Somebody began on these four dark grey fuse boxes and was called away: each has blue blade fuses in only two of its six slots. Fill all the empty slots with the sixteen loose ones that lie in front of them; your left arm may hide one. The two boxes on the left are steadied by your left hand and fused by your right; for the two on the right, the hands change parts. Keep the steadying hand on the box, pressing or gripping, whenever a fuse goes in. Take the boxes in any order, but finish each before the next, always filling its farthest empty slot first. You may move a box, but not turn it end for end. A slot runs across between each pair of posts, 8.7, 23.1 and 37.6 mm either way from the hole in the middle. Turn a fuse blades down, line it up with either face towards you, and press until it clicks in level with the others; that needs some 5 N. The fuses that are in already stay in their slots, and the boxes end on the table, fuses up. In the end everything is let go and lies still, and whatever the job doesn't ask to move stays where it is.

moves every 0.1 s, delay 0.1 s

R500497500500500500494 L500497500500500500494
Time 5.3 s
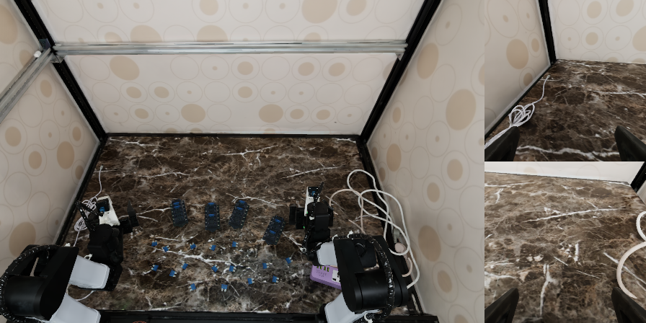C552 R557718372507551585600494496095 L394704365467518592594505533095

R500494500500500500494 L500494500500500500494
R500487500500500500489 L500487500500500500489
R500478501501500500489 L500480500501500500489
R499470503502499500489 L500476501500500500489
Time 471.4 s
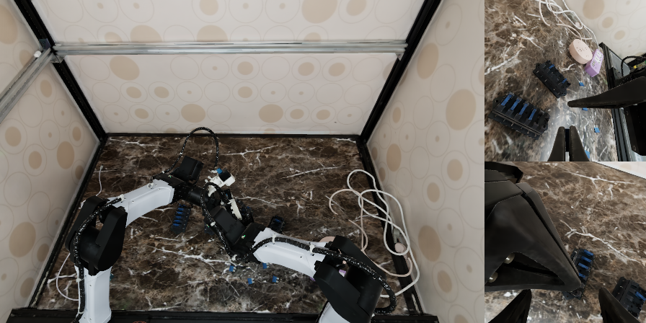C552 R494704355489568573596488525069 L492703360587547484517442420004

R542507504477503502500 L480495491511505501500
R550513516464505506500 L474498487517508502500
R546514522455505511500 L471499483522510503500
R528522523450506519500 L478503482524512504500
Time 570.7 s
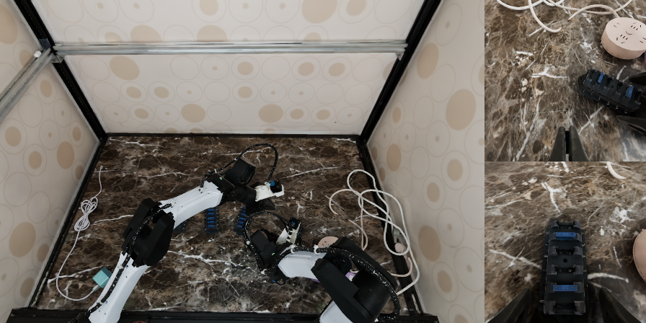C552 R537728343535569563588499452068 L524716371577564500503496400004

R500500500500500500489
R500500500500500500489
R500500500500500500489
R500500500500500500489
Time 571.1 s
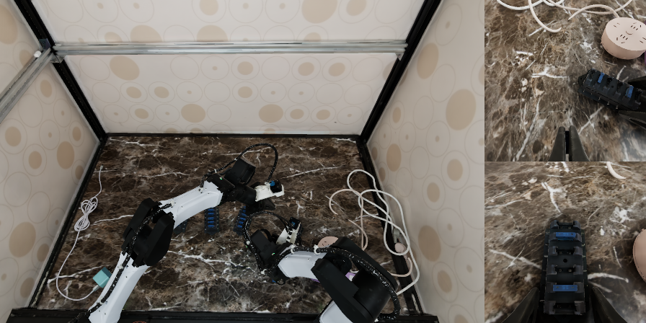C552 R537728343535569563588499452051 L524716371577564500503496400004

R500500500500500500489
R500500500500500500489
R500500500500500500494
R500500500500500500494
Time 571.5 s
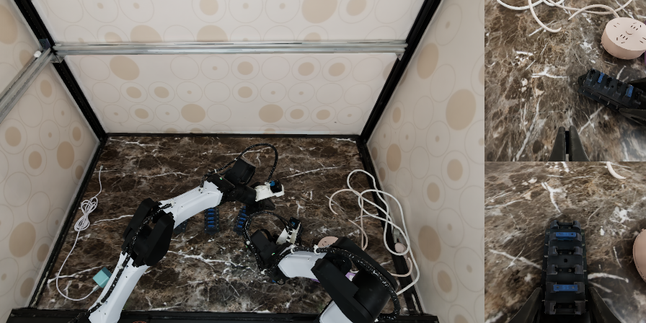C552 R537728343535569563588499452047 L524716371577564500503496400004

R500500500500500500494
R500500500500500500504
L500499499
hold
R498498501500499500500
R497497501500497500500
R493496502500493500500
R489495504500490500500
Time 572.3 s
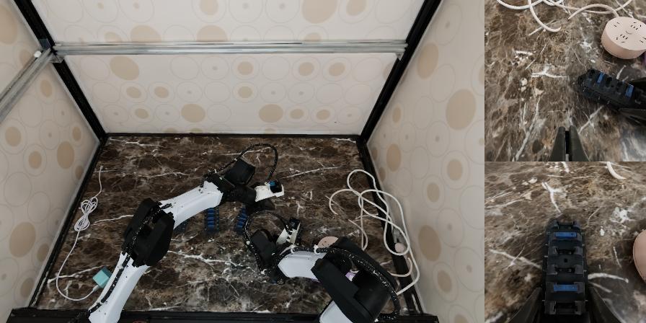C552 R537728343535569564588499453047 L524716371576565500503496400004

R485494505500486501500
R480494506500482502500
R475494508500479503500
R471494510500478504500
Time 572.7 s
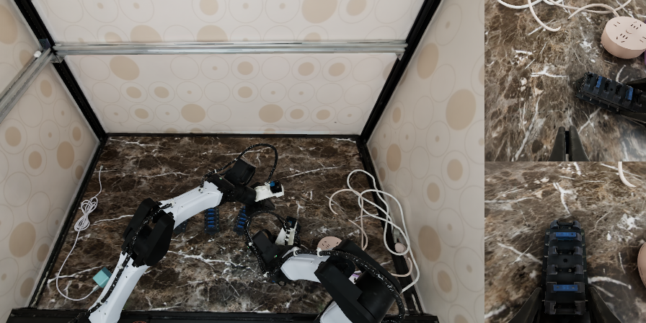C552 R536728343530569566593495463047 L524716371576565500503496400004

R469495511501477505500
R469495511501477505500
R471496510501478505500
R471497510500479505500
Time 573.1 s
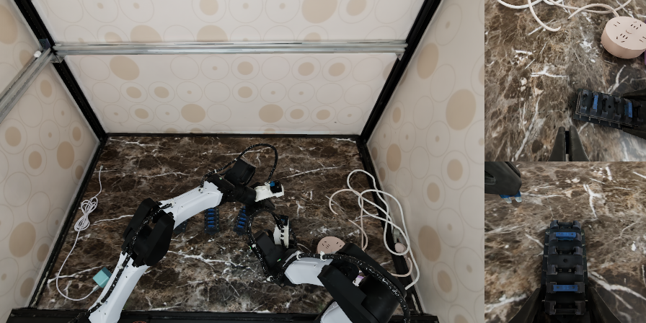C552 R531728345517569570598495481047 L524716371576565500503496400004

R475498509500482505500
R478499507500484505500
R482500505500488505500
R486502504500492505500
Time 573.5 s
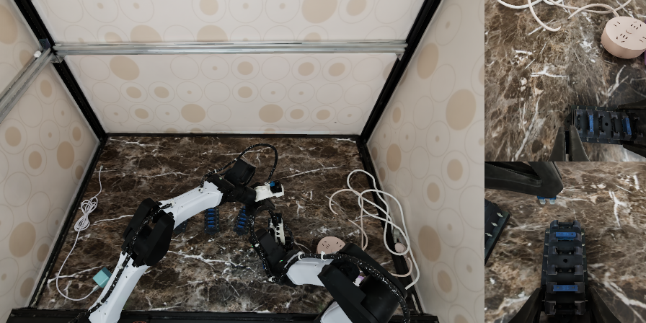C552 R527728347507569572600495495047 L524716371576565500503496400004

R488502502500494505500
R490502502500495504500
R492501501499496504500
R492502500499496504500
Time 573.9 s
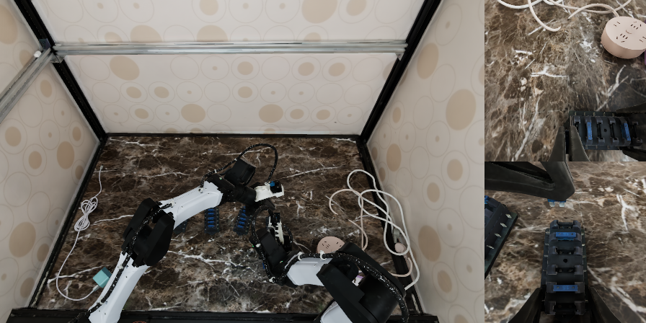C552 R526728348504569573600497498047 L524716371576565500503496400004

R492502500499496504500
R492502500499496504500
R493501500499497503500
R495501499
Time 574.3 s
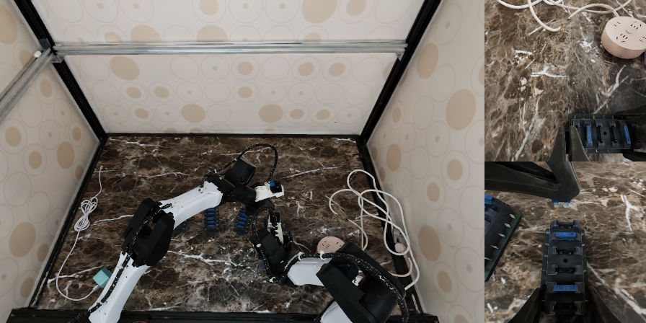C552 R525728348501569573600499500047 L524716371576565500503496400004

R497501499
hold
hold
hold
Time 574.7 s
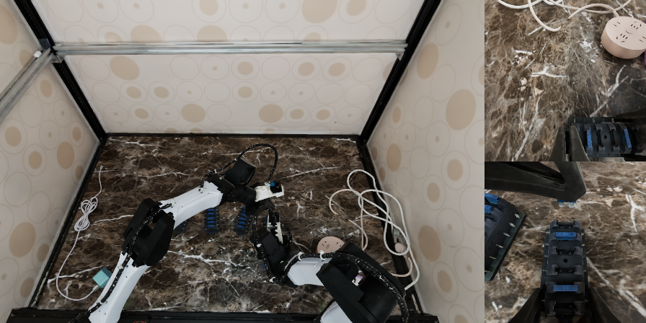C552 R524728348500569572600500501047 L524716371576565500503496400004

hold
L500500499
hold
L500500497501500499500
L502498496502499498500
L502497495503499498500
L504492496504499497500
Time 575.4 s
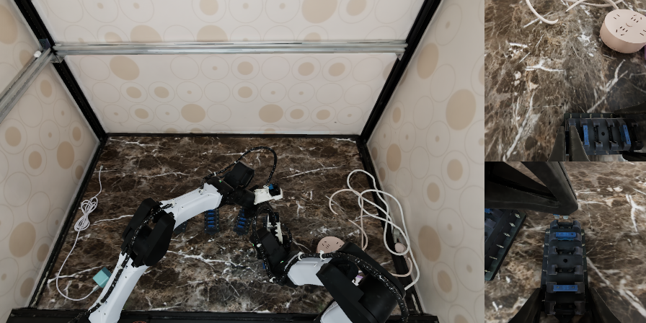C552 R524728348500569572600500501047 L523720369575566499503494400004

L507489497505500496500
L507489496504500496500
L507490496503500497500
L507490496502500497500
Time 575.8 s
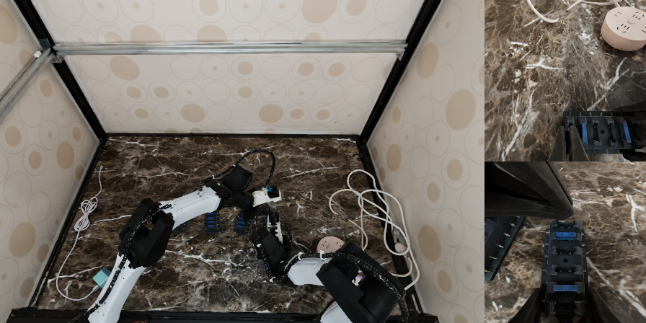C552 R524728348499569572600500501047 L522720369576565502505497400004

L507490496
L507490496
L507490496
L507490496
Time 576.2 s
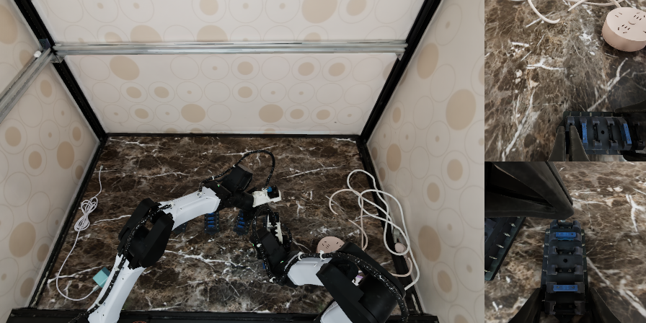C552 R524728348499569572600500501047 L522720369576565503505498400004

L507491496
L505492497
L504495497
L502497498
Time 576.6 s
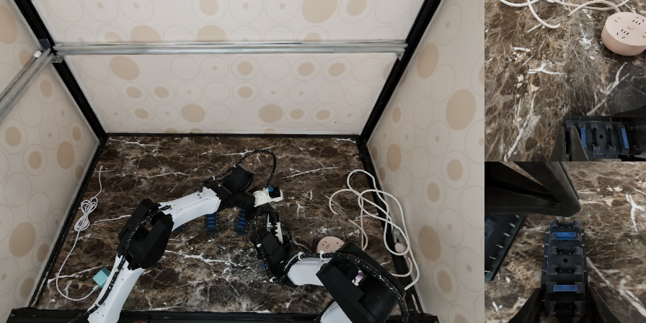C552 R524728348500569572600500501047 L524718368577564503505499400004

L499499501
L497501504
L497501505
L498501504
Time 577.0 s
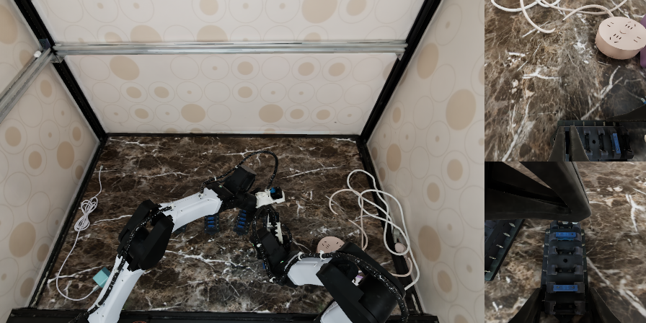C552 R524728348500569572600500501047 L525717367578563502504498400004

L499501503
L499501502
L499501502
L499501502
L499501502
L499501502
L499501502
L499501502
L499501503
L499500503
L499500503
L499500503
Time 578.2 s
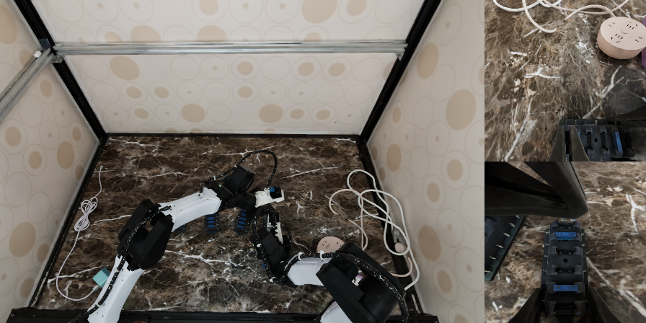C552 R524728348500569572600500501047 L525717368578563502504499400004

L499502502
L499503501
L499505499
L499505499
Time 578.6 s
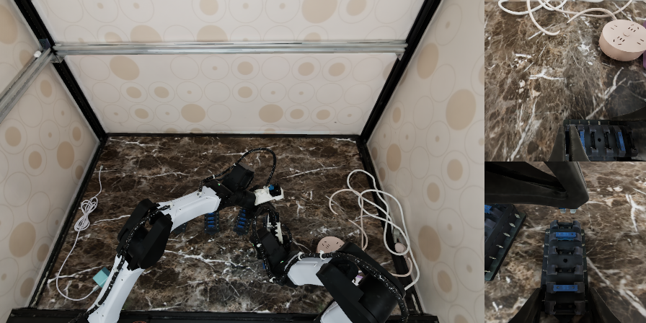C552 R524728348500569572600500501047 L524716369578562503505499400004

L499506498
L499506498
L499506498
L499506499
L500505499
